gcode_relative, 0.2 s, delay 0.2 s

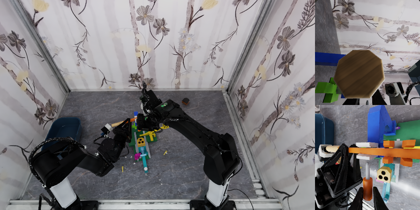R 309 19 205, 17 52 -84, 19 -85 -49, 13. L 357 81 184, 95 -30 8, -3 16 99, 14. Camera -128 -65 903, 64 0 -77, 0 -100 0

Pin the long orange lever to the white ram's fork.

T1 G91 G1 X1.3 Y1.4 Z-0.8 A0.0 B0.0 C0.0 S9.1
T2 G91 G1 X0.0 Y0.0 Z0.0 A0.0 B0.0 C0.0 S10.1
